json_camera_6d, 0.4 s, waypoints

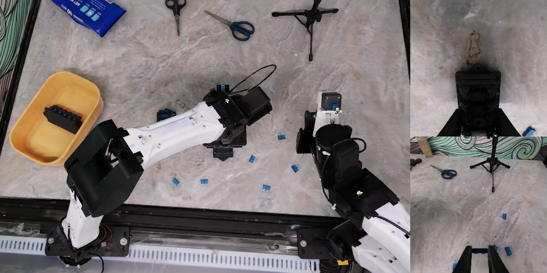R 245 -48 756, 0 -68 73, 100 -3 -3, 17. L 46 2 854, 2 14 99, 100 -2 -2, 36. Camera 845, -3 -31 -95
{"right": {"position": [0.245, -0.048, 0.756], "rotation": [-0.039, -0.732, -0.680, 0.999, -0.027, -0.029], "gripper": 0.017}, "left": {"position": [0.046, 0.002, 0.854], "rotation": [-0.020, -0.990, 0.139, 1.000, -0.022, -0.016], "gripper": 0.036}}

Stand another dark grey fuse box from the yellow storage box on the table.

{"right": {"position": [0.245, -0.048, 0.756], "rotation": [-0.039, -0.732, -0.681, 0.999, -0.027, -0.029], "gripper": 0.002}, "left": {"position": [0.046, 0.004, 0.856], "rotation": [-0.013, -0.990, 0.138, 1.000, -0.016, -0.019], "gripper": 0.024}}
